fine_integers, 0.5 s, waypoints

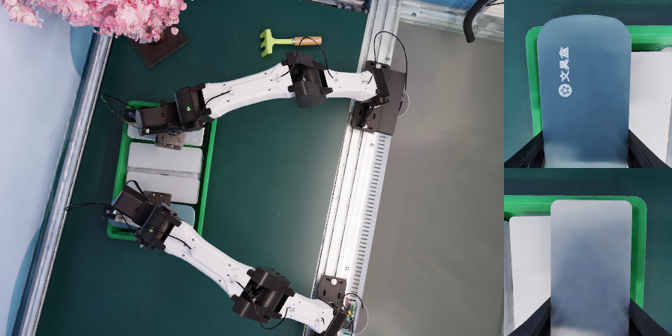R 519 -80 100, 41 3 -91, 9 -100 0, 68. L 503 148 98, 33 3 -94, 10 -100 0, 75. Camera 250 88 1191, 3 -10 -99, -98 -22 0
51861,-7992,10046,-30543,-1458,-6513,6797,50267,14842,9754,-30769,-1534,-5191,7485

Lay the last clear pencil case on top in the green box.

52005,-8322,9668,-30488,-1440,-6596,5720,50105,15159,7653,-30084,-1720,-7940,6364
